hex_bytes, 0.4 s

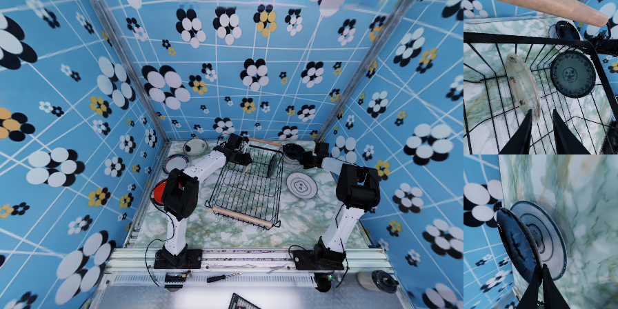R 435 744 573, -16 73 66, 17 68 -72, 5. L 89 646 488, 61 72 34, 76 -41 -51, 30. Camera 798, 0 77 64, 100 0 0

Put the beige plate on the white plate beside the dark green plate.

80083D82B7E07F37F8CA37D880383E7F57DD7EABD0
